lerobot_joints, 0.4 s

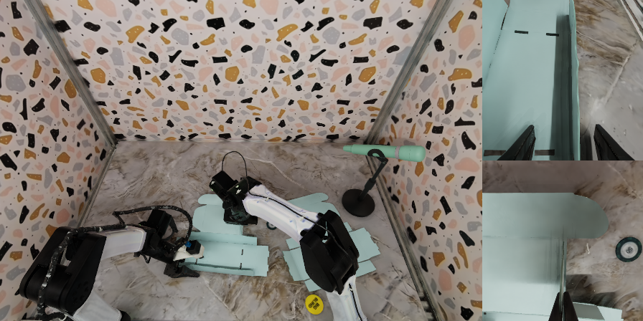R joints 45 120 99 -61 10 49, 330 -21 82, 24 -3 -97, -10 -100 1, 1. L joints -13 97 36 -26 51 77, 198 123 19, -13 -77 -63, -99 9 10, 55. Camera -74 -29 859, 65 2 -76, 2 -100 -1
{"right_j1.pos": 45.3, "right_j2.pos": 119.7, "right_j3.pos": 99.0, "right_j4.pos": -61.0, "right_j5.pos": 10.5, "right_j6.pos": 49.5, "right_grip.pos": 1, "left_j1.pos": -13.0, "left_j2.pos": 96.6, "left_j3.pos": 36.2, "left_j4.pos": -26.1, "left_j5.pos": 50.7, "left_j6.pos": 77.2, "left_grip.pos": 60}

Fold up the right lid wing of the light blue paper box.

{"right_j1.pos": 45.8, "right_j2.pos": 119.9, "right_j3.pos": 98.9, "right_j4.pos": -61.7, "right_j5.pos": 9.3, "right_j6.pos": 49.0, "right_grip.pos": 0, "left_j1.pos": -12.4, "left_j2.pos": 98.1, "left_j3.pos": 36.7, "left_j4.pos": -24.0, "left_j5.pos": 45.9, "left_j6.pos": 77.2, "left_grip.pos": 61}
